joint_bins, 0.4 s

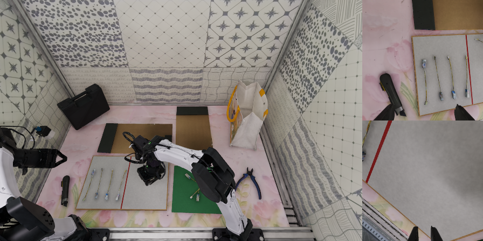R joints 54 119 95 -61 -19 17, 202 62 80, -24 26 -94, 56 -75 -35, 14. L joints 39 76 76 -79 27 40, 236 400 229, 42 -25 -87, -11 -97 22, 63. Camera -116 -79 896, 63 0 -77, 0 -100 0

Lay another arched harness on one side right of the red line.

117 125 123 104 134 53 39 128 128 128 128 128 128 168
